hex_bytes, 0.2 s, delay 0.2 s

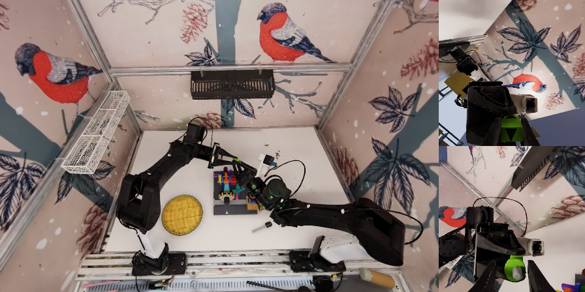R 59 603 412, -57 -12 81, 49 74 46, 30. L 46 607 428, 97 15 -21, 26 -63 73, 20. Camera 883, -1 77 64, 100 1 0

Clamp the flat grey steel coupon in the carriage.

7E580B7677F2805808AAE800800800800800800FFF
